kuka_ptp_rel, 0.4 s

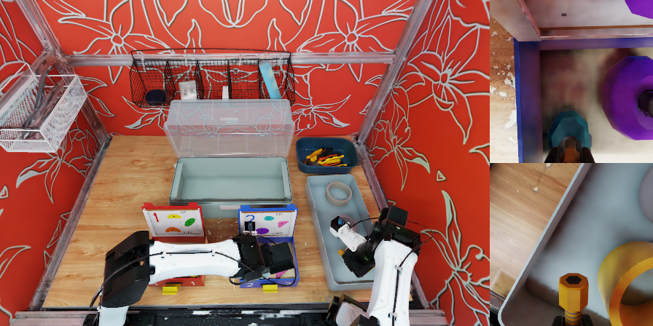R joints -29 56 45 -72 -13 -63, 151 -350 107, 20 13 -97, 55 -83 0, 9. L joints -76 114 88 -58 -22 -75, 157 -63 69, 38 2 -92, 0 -100 -2, 15. Camera -132 -56 877, 64 1 -76, 0 -100 -1

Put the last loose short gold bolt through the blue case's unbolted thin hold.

R: GRIP(0.0)
L: PTP_REL {A1 -0.05, A2 0.00, A3 0.00, A4 0.03, A5 0.02, A6 -0.08}
L: GRIP(0.0)
